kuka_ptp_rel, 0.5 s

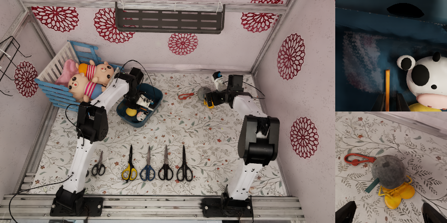R joints -4 112 79 -18 -18 -20, 505 -290 109, 62 26 -74, 38 -93 -1, 91. L joints -22 149 134 -67 7 91, 484 90 24, 7 -18 -98, -91 39 -13, 14. Camera -107 -39 918, 53 -2 -85, 0 -100 2

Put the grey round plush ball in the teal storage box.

R: PTP_REL {A1 1.40, A2 7.40, A3 4.34, A4 3.35, A5 0.87, A6 1.15}
R: GRIP(92.3)
L: PTP_REL {A1 0.55, A2 -13.03, A3 -9.63, A4 2.33, A5 0.14, A6 0.99}
L: GRIP(14.4)
